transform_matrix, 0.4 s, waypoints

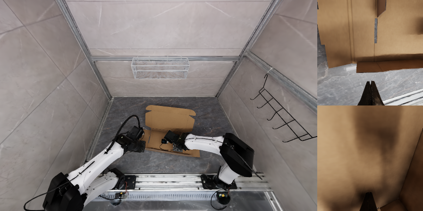R 240 -80 15, 39 -10 -92, 91 -14 40, 0. L 186 178 81, 20 -22 -95, -16 -97 19, 0. Camera -51 66 801, 65 -1 -76, 0 -100 0
right matrix: 0.168 0.906 0.388 0.240 0.985 -0.142 -0.097 -0.080 -0.033 0.398 -0.917 0.015; gripper: 0.000
left matrix: 0.966 -0.161 0.201 0.186 -0.116 -0.969 -0.220 0.178 0.231 0.189 -0.955 0.081; gripper: 0.000

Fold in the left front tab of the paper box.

right matrix: 0.176 0.922 0.346 0.233 0.984 -0.159 -0.077 -0.076 -0.016 0.354 -0.935 0.001
left matrix: 0.983 -0.158 0.091 0.171 -0.136 -0.967 -0.214 0.183 0.122 0.198 -0.973 0.081
